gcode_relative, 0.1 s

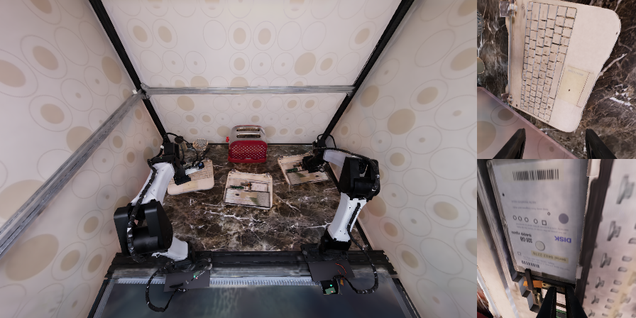R 453 -368 35, 32 5 -95, -94 -13 -32, 8. L 365 347 157, 39 4 -92, -87 -31 -38, 60. Camera -74 93 799, 64 -4 -77, -6 -100 0

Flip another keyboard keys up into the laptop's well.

T1 G91 G1 X0.0 Y0.0 Z0.0 A0.0 B0.0 C0.0 S7.4
T2 G91 G1 X0.0 Y0.0 Z0.0 A0.0 B0.0 C0.0 S60.2
